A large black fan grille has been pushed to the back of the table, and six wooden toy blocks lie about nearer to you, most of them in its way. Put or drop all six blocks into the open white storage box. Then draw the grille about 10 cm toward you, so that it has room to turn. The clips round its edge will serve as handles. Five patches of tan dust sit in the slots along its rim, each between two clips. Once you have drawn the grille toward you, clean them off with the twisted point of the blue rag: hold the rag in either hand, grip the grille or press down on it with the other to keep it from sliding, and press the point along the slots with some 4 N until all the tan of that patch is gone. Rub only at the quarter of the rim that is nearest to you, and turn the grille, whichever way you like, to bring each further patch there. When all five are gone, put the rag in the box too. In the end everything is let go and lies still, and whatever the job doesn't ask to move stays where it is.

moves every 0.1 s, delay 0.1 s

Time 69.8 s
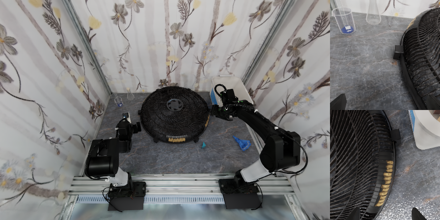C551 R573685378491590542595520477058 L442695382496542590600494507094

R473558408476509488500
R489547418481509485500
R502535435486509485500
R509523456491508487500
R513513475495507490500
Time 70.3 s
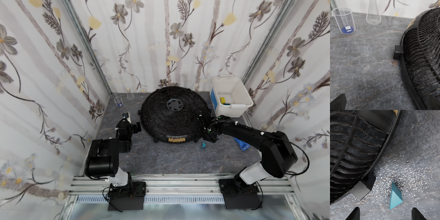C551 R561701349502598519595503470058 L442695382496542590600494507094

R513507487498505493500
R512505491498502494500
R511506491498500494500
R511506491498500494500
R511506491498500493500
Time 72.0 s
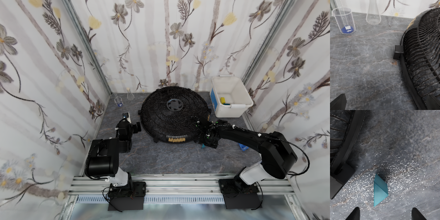C551 R565707343511598515594495466058 L442695382496542590600494507094

R496524506
R495521507
R495516507
R496513507
R497510505
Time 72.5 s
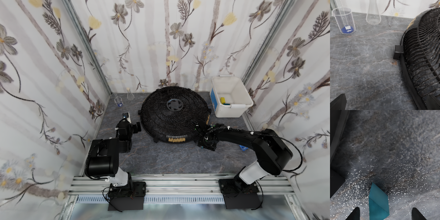C551 R565713344511598516594495465058 L442695382496542590600494507094

R498508504
R499507503500501501460
R500506502499501500460
R500505502499501500460
R500505502499501500480
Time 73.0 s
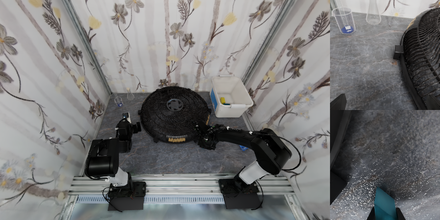C551 R564715344510598517594497465020 L442695382496542590600494507094

R500505502499501500481
R500505502499501500481
R499505501499500500481
R499495500
R500486499
R503467495504498502490
R505449493509495504490
R508435489514493507490
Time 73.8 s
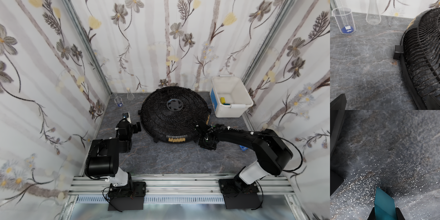C551 R565709343509598519594499465020 L442695382496542590600494507094

R511433484515491506490
R513449482510492502490
R514464482506493499490
R509480489503495498490
R504487496502496499490
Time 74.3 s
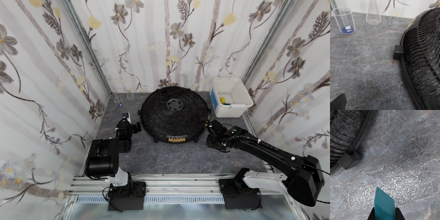C551 R569691337501594533596508473020 L442695382496542590600494507094

R500489501502497500490
R498490503503498500490
R497490503503498501490
R497490504503498501490
R497491504503499502490
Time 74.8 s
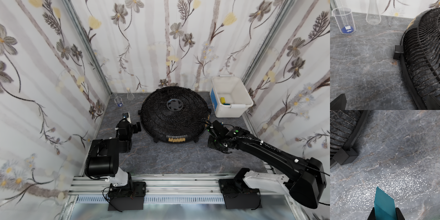C551 R570690337502594533596507474020 L442695382496542590600494507094

R498493503
R499496501
R499498501
hold
hold
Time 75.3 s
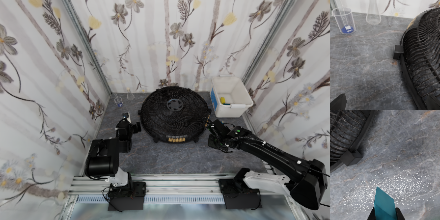C551 R569688337500594535596509475020 L442695382496542590600494507094

hold
R499499504
R497494514501499500490
R496486530503498501490
R496479548505497501490
R498474566507496501490
R502470581509493501490
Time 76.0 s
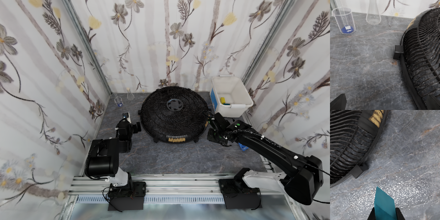C551 R569681350501592540596510475020 L442695382496542590600494507094

R511468593512491500490
R524468600514490498490
R536469603515488495490
R549471602516488493490
R560474597516488490490
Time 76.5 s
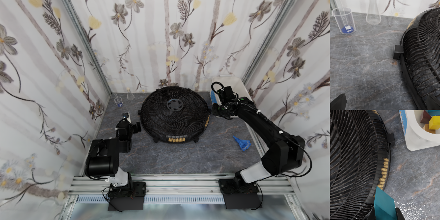C551 R584668390504584554598508480020 L442695382496542590600494507094

R567478587515488489490
R567482575514489488490
R562486561512490488490
R549490546510491490490
R531494532507492493490
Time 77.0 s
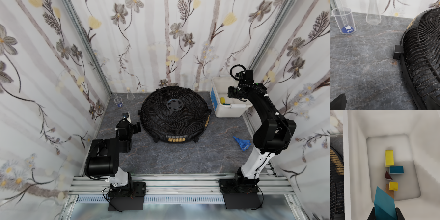C551 R615660416514574566599494485020 L442695382496542590600494507094

R513498520505493497490
R502500513504494499490
R497502510503495501490
R497502509503497502490
R498503508502497503490
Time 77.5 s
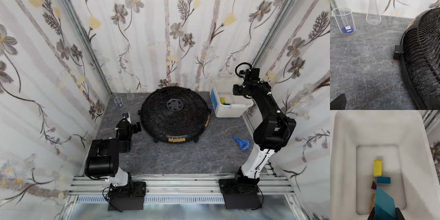C551 R619658419515572568599490489020 L442695382496542590600494507094

R498503508502498503490
R498504507502498502490
R498504506
R500503503
R500504501
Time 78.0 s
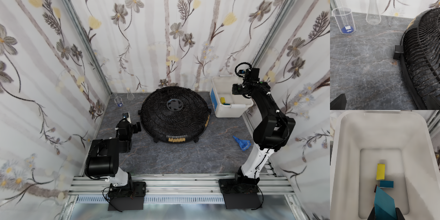C551 R618658422512570571599492491020 L442695382496542590600494507094

R500504499
R501505498
R501505498
R501505498
R501503498
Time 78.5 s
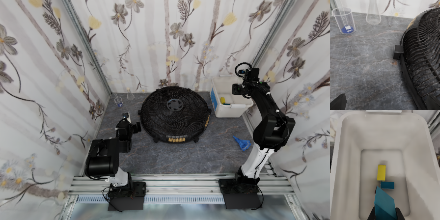C551 R618659422511570571599492492020 L442695382496542590600494507094

R501502499
hold
R500500499499500500539 L502502493498502500466
R500500499499500500539 L505504487496504501466
R501500499499500500530 L509507478493507501481
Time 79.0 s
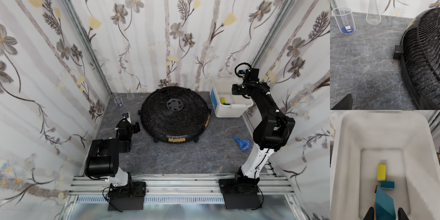C551 R618659422511570570599492492056 L442695382497543590600494506062

L512509472491510502500
R501501487497497499500 L516512467488512502500
R501503475495494499500 L518516464486514503500
R501505461494491499500 L519519466486513503500
R500501451494488499500 L519521469486513502500
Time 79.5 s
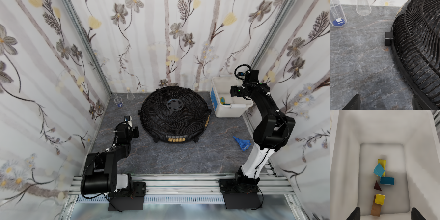C551 R619665417509575565600491496057 L447695371506550586600498495061

R498492449496486499500 L519522471486512502500
R496486464499488499500 L515518478489509501500
R495493465499488500500 L516515479490509502500
R494502462498486501500 L519514479490510502500
R496509453496485501500 L521514477489511502500
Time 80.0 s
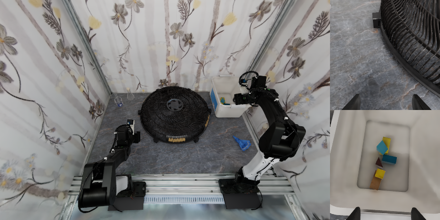C551 R619667402501580561599492510057 L451699364512560579599499485061

R496501464498488501500 L517512481491509501500
R495499466500487502500 L516513481491509502500
R494503465501485503500 L518513481491509502500
R496511457500484504500 L522512479491510502500
R496506467501487503500 L517510483492508502500
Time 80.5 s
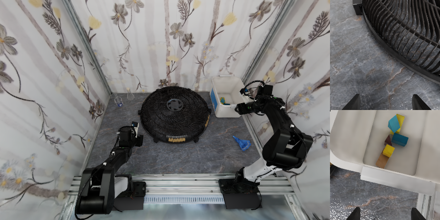C551 R620672389492582556597495522057 L456701359518566573597500476061

R494507470503486504500 L516511484492508502500
R493510469504484505500 L516511484491508503500
R493517463504483506500 L520510483491509503500
R495509473505486505500 L514506488493507503500
R493509477508486505500 L514503491494506503500
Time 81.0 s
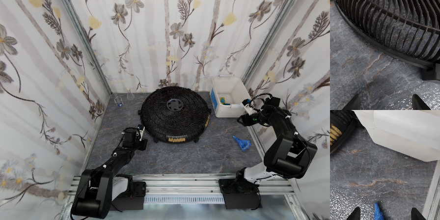C551 R621682374479583552593501536057 L465706352525574563593499464061

R494512478510485506500 L516502492495506503500
R494520472511485507500 L522503491494508504500
R495513480510488505500 L515504493494505503500
R494512485512488505500 L511504494494504503500
R495510489514488504500 L509505495494502503500
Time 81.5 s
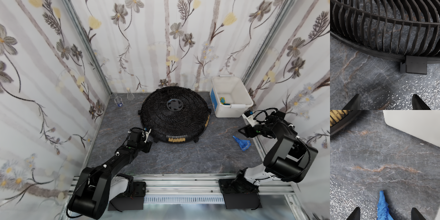C551 R622691365468578553589505545057 L471706349529577557589500455061

R495514487513489505500 L510505494494503503500
R496514488511491505500 L509504495495502502500
R494512492510491505500 L506504496495501502500
R493506495508493504500 L504503497496500502500
R493504496507494504500 L504502498496500502500
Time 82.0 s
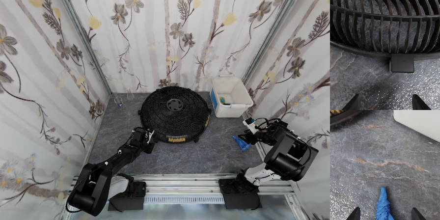C551 R623698360461571558585502553057 L475708347529580552587500451061

R493503496506496504500 L504502498497500501500
R493505495505497505500 L504502498497500501500
R493506494504497505500 L504502498497500501500
R493505495505497505500 L504502498497500501500
R493505495505497505500 L504502499497500502500
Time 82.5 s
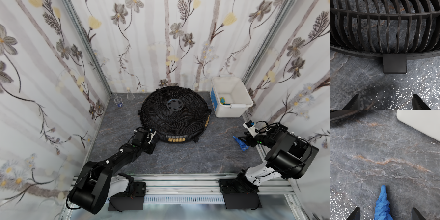C551 R623702359459568561583499556057 L477708346530581550586500448061

R492504495504497505500 L504502499497500502500
R492501497503498505500 L502501499497500501500
R492498498502498505500
R492497498502499505500
R492497497501499505500
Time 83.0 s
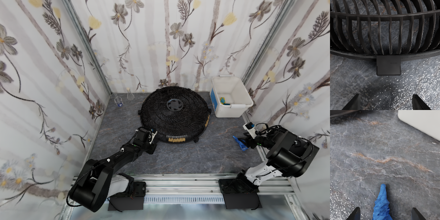C551 R623703359458566562582498558057 L478709346530582548585500447061

R492497497501499505500
R492498497500499504500
R494499497500500504500
R496499497
R498499498
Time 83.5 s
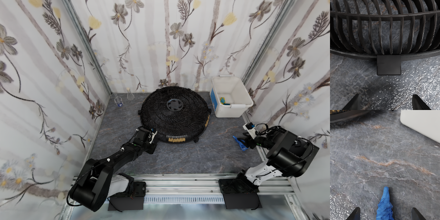C551 R621703359455563563581500558057 L478709346529583547585500448061

hold
hold
hold
hold
R505502497500503499500
R509505495500506499500
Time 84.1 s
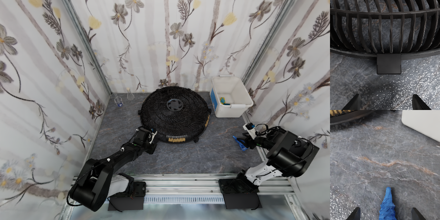C551 R621703358454563563581501558057 L478709346529583547585499448061

R510515495500506499500
R508521499501505498500
R507522503501503498500
R506522504
R507519506
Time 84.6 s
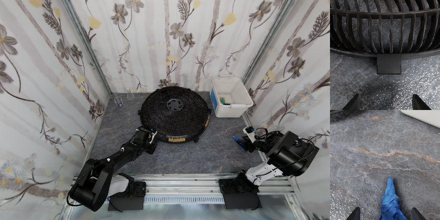C551 R622710356457563565584502554057 L478709346529583547585499448061

R506516505
R504514505
R504512504
R503512504
R503512503
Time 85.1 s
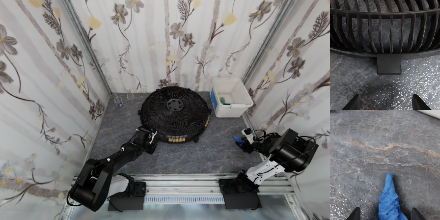C551 R623714356458563566584500554057 L478709346529583547585499448061

R502510503
R502508503
R502507503
R501506502
R501506501
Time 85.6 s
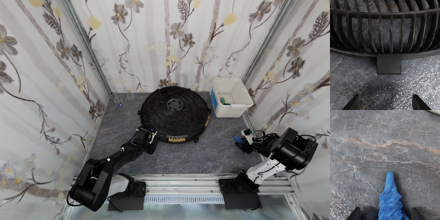C551 R624716357459562566585499553057 L478709346529583547585499448061

R500505501
R501505500
R500505500
R500505500
R500505500
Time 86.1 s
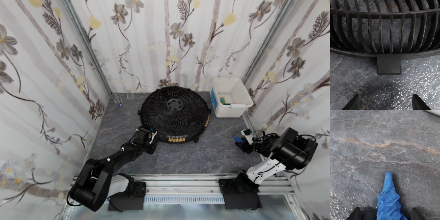C551 R624716357459562567585499553057 L478709346529583547585499448061

R500504499
R500504498
R500504498
R500504498
R500504498
R500502497
R500499497
R499499497497500499460
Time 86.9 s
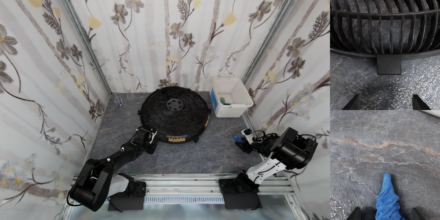C551 R624716358459561567585499552057 L478709346529583547585499448061

R499499497497500499460
R500501496497500499460
R500503495496500499474
R501504495496500499474
R501504495495501499474
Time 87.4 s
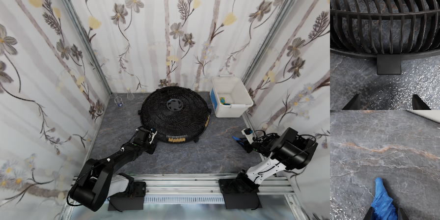C551 R624715358458560568585499553027 L478709346529583547585499448061

R500497496496500499490
R500491496496501499490
R500477496497501499490
R501464498
R503458504
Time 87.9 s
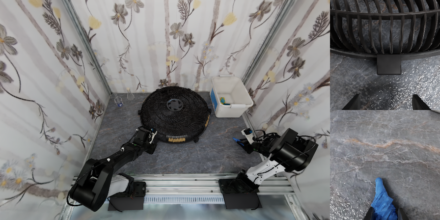C551 R623713355459566563586504552027 L478709346529583547585499448061

R504457508505499499490
R502470508505499500490
R501479506505499500490
R501484507506499499490
R503484509507499498490
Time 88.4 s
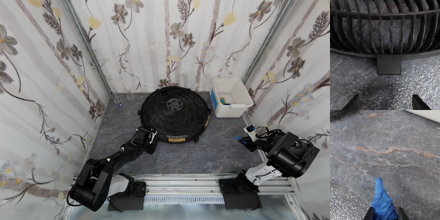C551 R623707354458567562586506551027 L478709346529583547585499448061

R505483511508499498490
R505483511509499497490
R505484511508499498490
R503487509507499499490
R501492507505499500490
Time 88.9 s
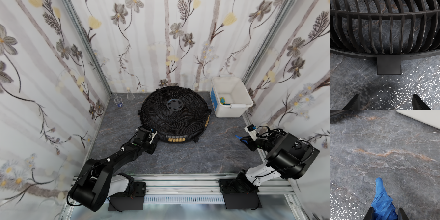C551 R624704356460566564586503552027 L478709346529583547585499448061

R500496504504499500490
R500498502
hold
hold
hold
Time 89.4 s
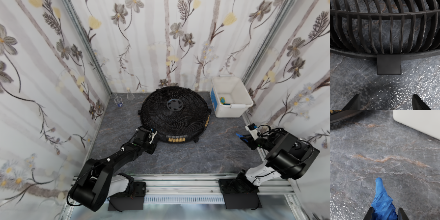C551 R624702357459563566585501552027 L478709346529583547585499448061

hold
R500501499
R500502499
R500501499
R500501499
R499501498
R499502499
R499501499
R499501499
R499501498
R499501499
R494501496495500501490
R489502493491499501490
R481502487484498501490
R474503483477498501490
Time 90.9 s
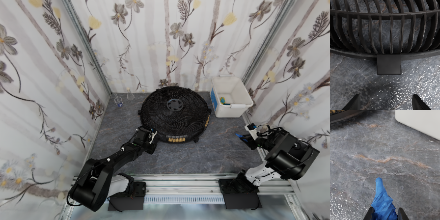C551 R622702357458564564584502554027 L478709346529583547585499448061

R471502479473499500490
R472501478471501498490
R471502475471504494490
R470502473471506491490
R469503472473508487490
